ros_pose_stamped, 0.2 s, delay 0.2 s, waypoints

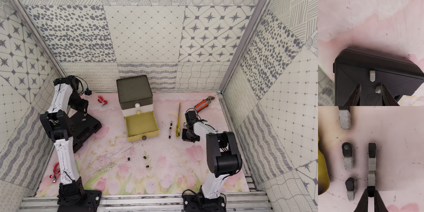R 341 -256 19, 19 -3 -98, -10 -99 1, 11. L 457 416 104, -1 1 -100, -28 -96 0, 31. Camera -91 -79 908, 61 2 -79, 4 -100 1
right_pose: {position: {x: 0.3406, y: -0.2565, z: 0.0189}, orientation: {x: 0.994, y: -0.050, z: 0.094, w: 0.008}}
right_gripper: {position: 0.0105}
left_pose: {position: {x: 0.4572, y: 0.4160, z: 0.1042}, orientation: {x: -0.990, y: 0.144, z: 0.007, w: 0.003}}
left_gripper: {position: 0.0315}

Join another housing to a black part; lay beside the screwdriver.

right_pose: {position: {x: 0.3352, y: -0.2568, z: 0.0159}, orientation: {x: 0.995, y: -0.053, z: 0.081, w: 0.008}}
right_gripper: {position: 0.0000}
left_pose: {position: {x: 0.4575, y: 0.4156, z: 0.1039}, orientation: {x: -0.989, y: 0.144, z: 0.009, w: 0.003}}
left_gripper: {position: 0.0324}
